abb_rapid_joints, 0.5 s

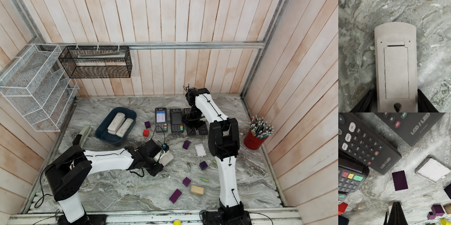R joints 13 130 118 -83 -10 62, 400 -181 86, -14 15 -98, -75 -66 0, 0. L joints -51 104 58 -18 -1 -2, 251 -6 14, 27 -32 -91, -77 -64 0, 60. Camera -138 -68 891, 64 -1 -77, -2 -100 -1
T_ROB_R: MoveAbsJ [13.2,129.6,117.7,-83.4,-10.1,61.6], vmax, fine, tool0;
T_ROB_R: g_MoveTo 0.0;
T_ROB_L: MoveAbsJ [-51.2,104.2,57.9,-18.5,-0.6,-1.6], vmax, fine, tool0;
T_ROB_L: g_MoveTo 59.7;

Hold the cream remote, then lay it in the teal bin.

T_ROB_R: MoveAbsJ [17.9,124.0,107.1,-77.8,-10.5,67.2], vmax, fine, tool0;
T_ROB_L: MoveAbsJ [-51.1,94.7,29.3,24.0,-0.3,-0.5], vmax, fine, tool0;
T_ROB_L: g_MoveTo 60.2;
